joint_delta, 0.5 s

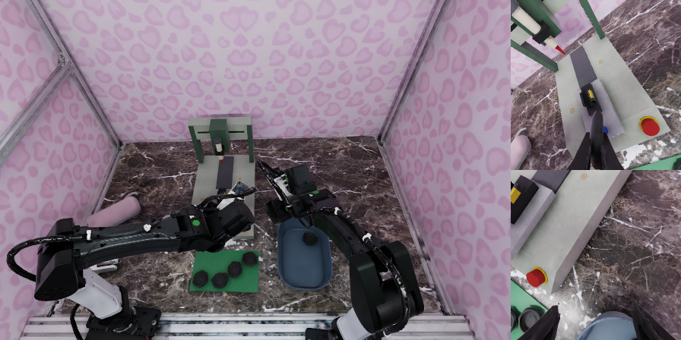R joints 25 90 62 -29 -12 -7, 343 -106 126, 39 41 -82, 60 -79 -11, 67. L joints -60 90 69 -38 -48 -19, 289 45 189, 80 7 -59, -25 -86 -44, 10. Camera -123 -116 898, 62 10 -78, 12 -99 -3

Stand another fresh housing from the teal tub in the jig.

R441570463727238332501 L614547604392645335490
